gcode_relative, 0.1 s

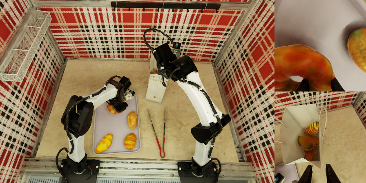R 395 -140 350, 67 -20 -72, -29 -96 0, 22. L 318 123 57, 1 0 -100, -73 -68 -1, 31. Camera -125 15 970, 53 0 -85, 2 -100 1

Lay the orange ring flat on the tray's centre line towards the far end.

T1 G91 G1 X0.0 Y0.0 Z0.0 A0.0 B0.0 C0.0 S22.5
T2 G91 G1 X3.6 Y-0.6 Z-2.2 A-0.1 B-0.2 C0.3 S25.4
